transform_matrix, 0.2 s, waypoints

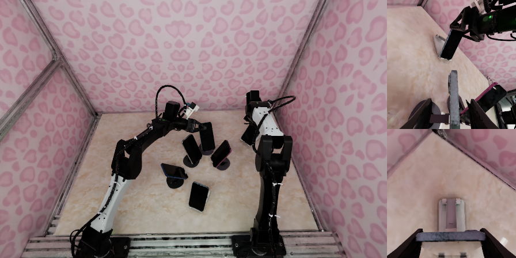R 539 -402 119, 38 -42 -83, -76 -65 -2, 72. L 508 -107 133, -1 -96 -28, -69 -20 70, 45. Camera -120 -64 882, 64 1 -77, -1 -100 -2
right matrix: 0.528 -0.762 0.376 0.539 -0.637 -0.648 -0.418 -0.402 0.562 -0.019 -0.827 0.119; gripper: 0.072
left matrix: 0.726 -0.688 -0.008 0.508 -0.199 -0.199 -0.960 -0.107 0.659 0.698 -0.281 0.133; gripper: 0.045

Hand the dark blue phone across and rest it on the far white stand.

right matrix: 0.538 -0.763 0.358 0.534 -0.635 -0.646 -0.424 -0.404 0.555 0.001 -0.832 0.119; gripper: 0.061
left matrix: 0.725 -0.688 -0.008 0.508 -0.199 -0.199 -0.960 -0.107 0.659 0.698 -0.281 0.133; gripper: 0.044
